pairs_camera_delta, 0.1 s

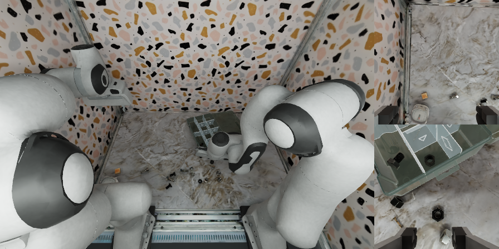R 149 195 900, 3 48 88, 98 16 -12, 36. L -345 -71 723, -1 65 76, 100 -2 3, 78. Camera 894, 1 -65 -76

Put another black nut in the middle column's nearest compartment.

R: position x=+0 y=+19 z=+40 rotation rx=-0.1 ry=+0.7 rz=+0.6 grip=+1 | L: position x=+0 y=+0 z=+0 rotation rx=-0.1 ry=+0.1 rz=+0.0
